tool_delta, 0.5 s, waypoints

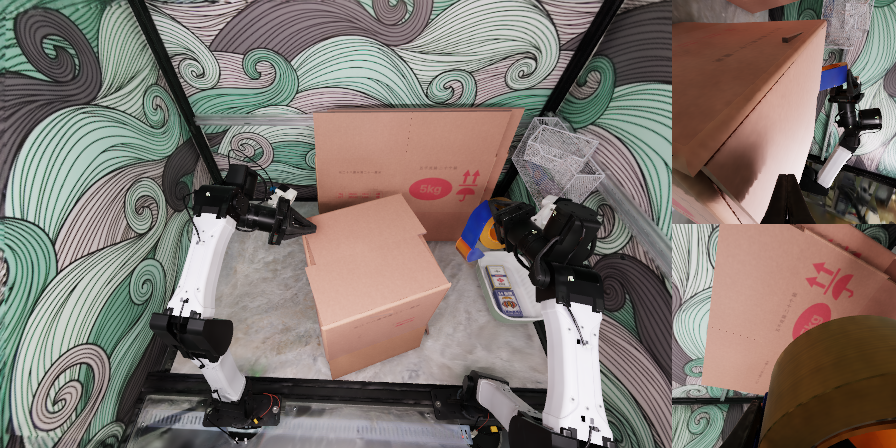R 359 503 452, -14 29 95, 39 89 -22, 34. L -71 525 422, 92 38 4, 38 -93 4, 0. Camera 911, -2 77 64, 100 2 0

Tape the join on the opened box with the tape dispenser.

R498525503491500478466 L499510498496500504500
